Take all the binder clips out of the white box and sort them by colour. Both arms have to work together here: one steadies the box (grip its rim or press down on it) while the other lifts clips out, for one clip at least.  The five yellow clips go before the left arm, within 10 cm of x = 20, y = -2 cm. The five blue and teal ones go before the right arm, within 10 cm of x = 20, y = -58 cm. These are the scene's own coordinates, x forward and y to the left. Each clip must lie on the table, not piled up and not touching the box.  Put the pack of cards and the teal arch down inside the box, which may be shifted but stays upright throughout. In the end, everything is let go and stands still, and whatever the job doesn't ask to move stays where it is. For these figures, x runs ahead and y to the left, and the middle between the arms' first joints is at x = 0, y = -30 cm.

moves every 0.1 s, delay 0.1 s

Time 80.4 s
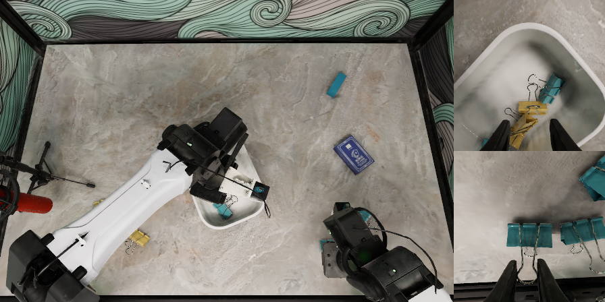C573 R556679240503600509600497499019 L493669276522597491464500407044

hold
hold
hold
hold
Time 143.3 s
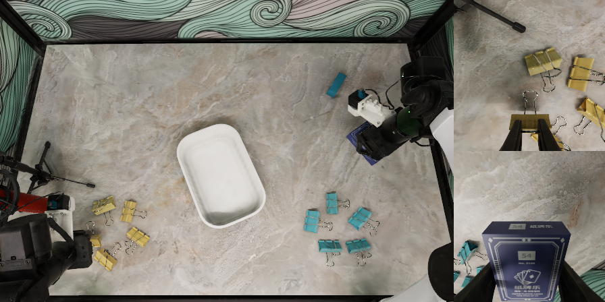C573 R579666302496600506582500557058 L415674251496592540600501508019

R499502502 L502507508505502499490
R500502501 L502508507505501499490
R500502501 L502510506504501499490
R500502501 L502509506504501499490
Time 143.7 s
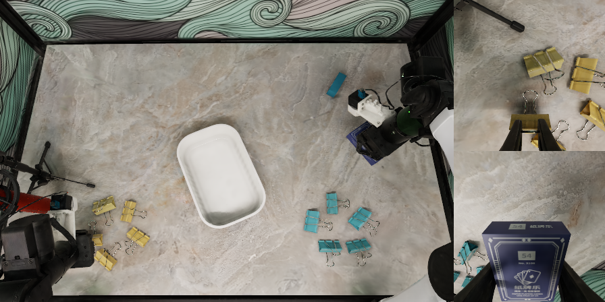C573 R579666302496600506582500557058 L415676251496591540600501507019

L502505507504501499490
L502503507505501499490
L502501507505501499490
L502501505504501499490
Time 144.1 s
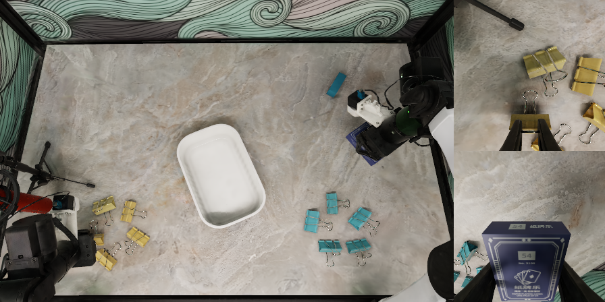C573 R579667302495600506582500557058 L415677252496591541600501507019

L502501505504501499490
L502501505504501499490
L502501504503501499490
L501499503
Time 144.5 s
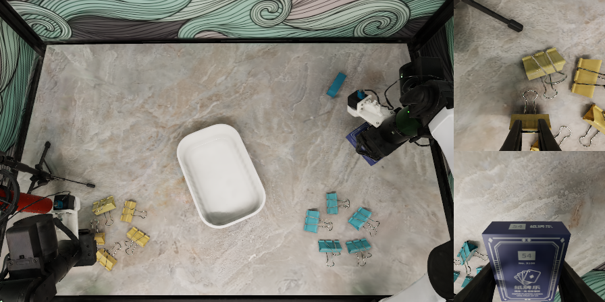C573 R579667302495600506582500557058 L415678252497591542600500507019

L501499502
hold
hold
hold
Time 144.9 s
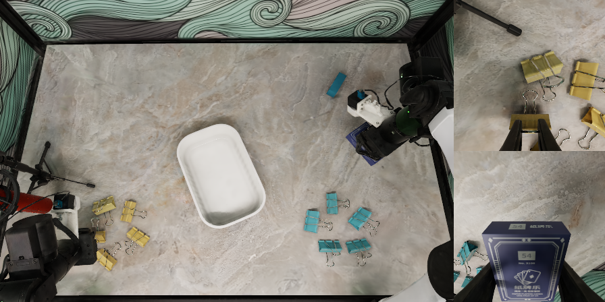C573 R579667302495600506582500557058 L415678253497590544600500507019

hold
hold
R485498496500501500490 L500501499500500500518
R471496492500502501490 L500501499500500500518
R472495491 L500500500500500500516
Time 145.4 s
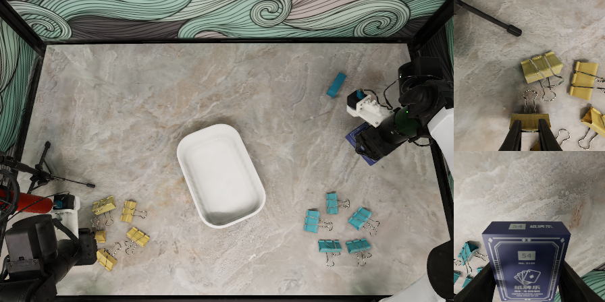C573 R576667302495600505582501557057 L415678253497590544600500507035

R468494487501503500490
R468490485502505500490
R463489484503506500490
R472488489504505500490
